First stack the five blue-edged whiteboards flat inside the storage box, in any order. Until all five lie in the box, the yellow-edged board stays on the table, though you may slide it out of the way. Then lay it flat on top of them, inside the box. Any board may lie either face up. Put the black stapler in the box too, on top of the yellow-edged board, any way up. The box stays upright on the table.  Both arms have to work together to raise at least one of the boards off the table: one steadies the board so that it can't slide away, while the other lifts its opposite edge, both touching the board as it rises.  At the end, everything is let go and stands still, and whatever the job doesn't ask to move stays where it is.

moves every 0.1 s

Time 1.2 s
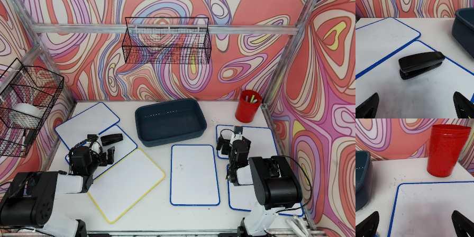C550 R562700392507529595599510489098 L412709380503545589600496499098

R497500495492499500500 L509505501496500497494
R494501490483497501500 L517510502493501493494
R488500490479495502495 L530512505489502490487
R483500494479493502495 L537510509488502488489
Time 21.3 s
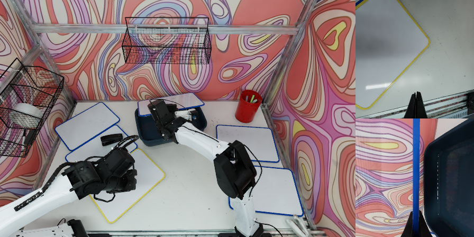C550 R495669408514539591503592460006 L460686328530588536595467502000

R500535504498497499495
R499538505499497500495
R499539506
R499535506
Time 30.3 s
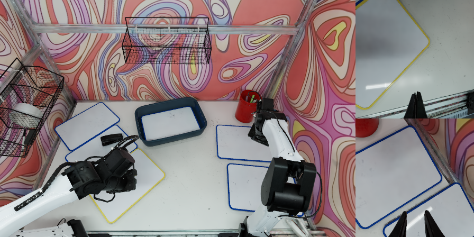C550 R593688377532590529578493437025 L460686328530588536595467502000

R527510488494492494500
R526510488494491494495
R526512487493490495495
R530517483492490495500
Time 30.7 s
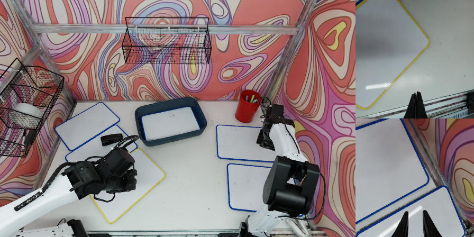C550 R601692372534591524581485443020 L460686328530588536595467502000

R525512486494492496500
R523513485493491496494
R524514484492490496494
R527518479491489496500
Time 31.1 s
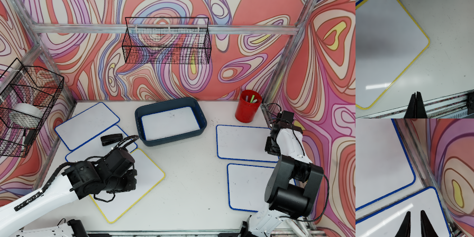C550 R611698365536591518584476451015 L460686328530588536595467502000

R522515482492491497500
R520516481492491497495
R521516480491490497495
R524521474490489498500
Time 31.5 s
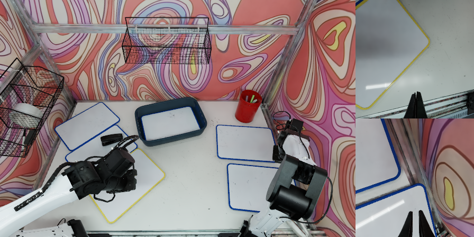C550 R618703358538592512586470460010 L460686328530588536595467502000

R520516479492491498500
R517516479491490499500
R517517477491489499500
R518521472489489500500
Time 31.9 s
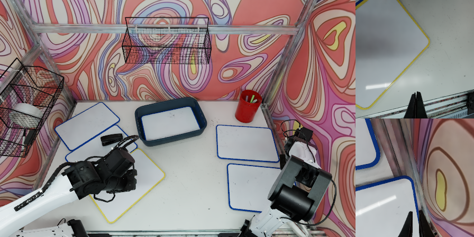C550 R625708350539592507589465469010 L460686328530588536595467502000

R515519475491492501500
R510516479492493501490
R506516483494494502490
R503517482494495503500
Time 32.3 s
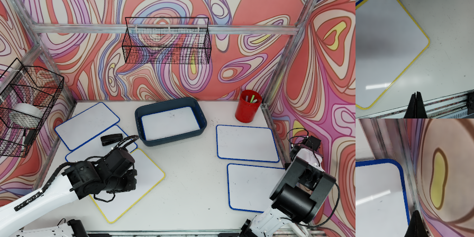C550 R629712342539592502590463476000 L460686328530588536595467502000

R503516483494496503500
R502514486495497503500
R501513489496497503500
R500513489496498503500
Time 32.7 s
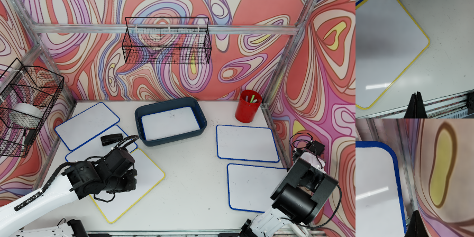C550 R631714338538592500590463479000 L460686328530588536595467502000

R499513490496498503500
R499512490497499504500
R499513490497499504500
R498512491497499504500
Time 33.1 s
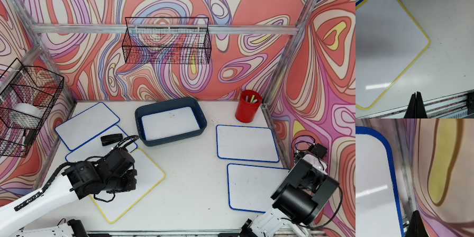C550 R632715335538592498591462481000 L460686328530588536595467502000

R496512494497499504500
R495510497498499504500
R495509497498499503500
R495509497499499503500
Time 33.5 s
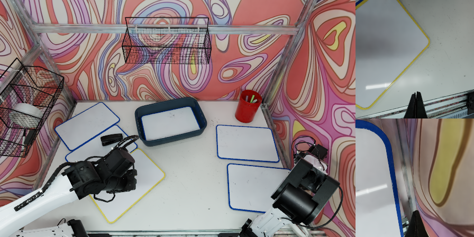C550 R632716335538593497591463482000 L460686328530588536595467502000

R495509497499500503500
R496508498499500503500
R498505500
R498502500
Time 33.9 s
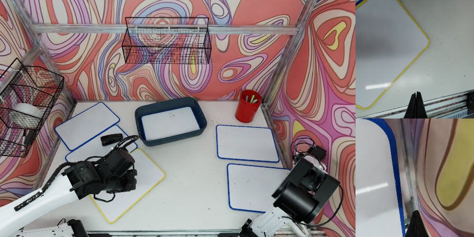C550 R631718334536593496592464482000 L460686328530588536595467502000

hold
hold
hold
R500503500 L503499501500503502514
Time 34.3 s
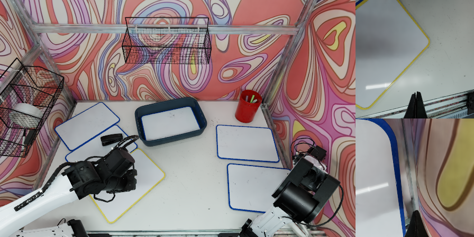C550 R631718334536593496592464482000 L460686328530589536595468502001

R500506500 L506499502501506504506
R500509499 L512497503502511506505
R500511500 L516496504502515508500
R501510500 L519496505503516509505
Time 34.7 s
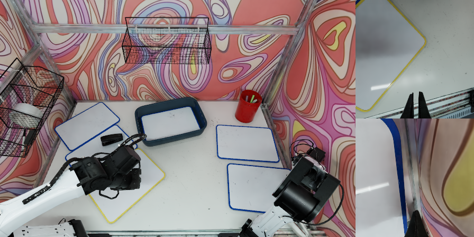C550 R631720334535594496592465482000 L464685329529590534596472494006

R502507502 L519497505503517509500
R495505502501500501500 L518499504503517510506
R489503502501501502500 L517499504504517510505
R479503502501500506500 L518500504504517510506
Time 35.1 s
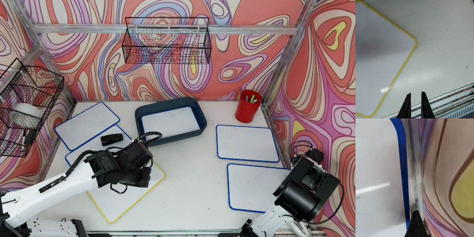C550 R629722333533594496592466482000 L472685330527591530595479478013

R473502503501501510500 L518501504504517510500
R463501505502500515500 L518502505504517510506
R455500506503501519500 L518503505504517510500
R449499507504502520500 L518504504504517510506
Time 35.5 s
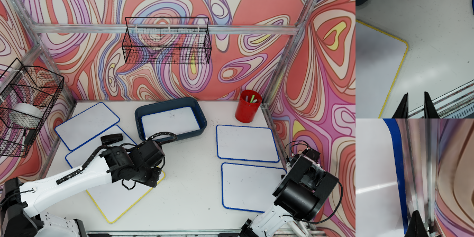C550 R624723334526596497594474480000 L479685332525593528592487462020

R440499508504502522500 L517505503504517510500
R440502506502500521500 L511504502503512508500
R441503502500501516500 L509504502503511508500
R443502498499503510500 L510504502503511508500
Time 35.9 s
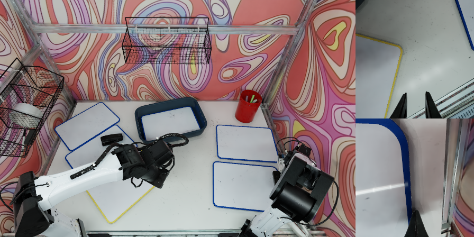C550 R611722338515599501597486480000 L484687332523594526587493451022

R444502497499503508500 L511504502503511508500
R443502497498504507500 L512506501503512508507
R446502496498505506500 L511507501503512508507
R446502496498505506500 L511507501503512508500
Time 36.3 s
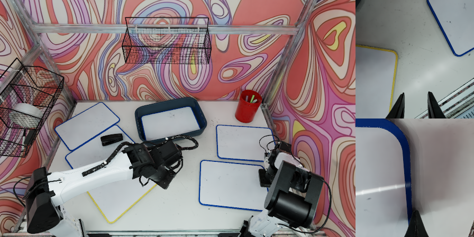C550 R596722340513599502597488481000 L489688332521594525581498441029

R446502495498504506500 L512507501503512508500
R446502494497505505500 L512508501503512508500
R448502494497505505500 L511508501503512508500
R448502494497505505500 L512509500502512508508
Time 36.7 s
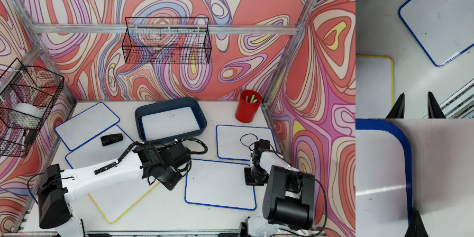C550 R582722342512599502598488481000 L494690332519595524574503433030

R449502494497505505500 L512510500502512508508
R453502493497504505500 L511510500502512508500
R456502493497504504500 L513512499503513509500
R458502494497503504500 L515513498503515509500
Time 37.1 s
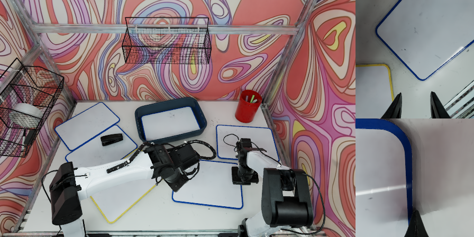C550 R568722343511599502598489482000 L499693332517596523566507425036

R463502495497502504500 L518515497503516510507
R469502496497501503500 L518517497503517510507
R487501495497502503500 L517518497503517510507
R502500494497502503500 L516519496503517510500
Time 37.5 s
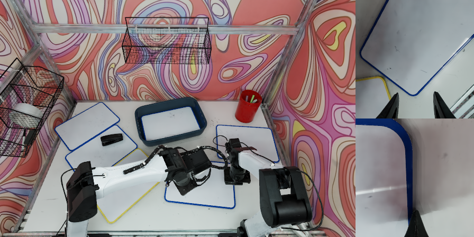C550 R562722343511599502598490482000 L507697331514596522552512416045

R511497494498502503500 L516519495502518511506
R515494493498501502500 L516520495502518511500
R514482493 L515521494502518511506
R510470493 L513523493502517511500
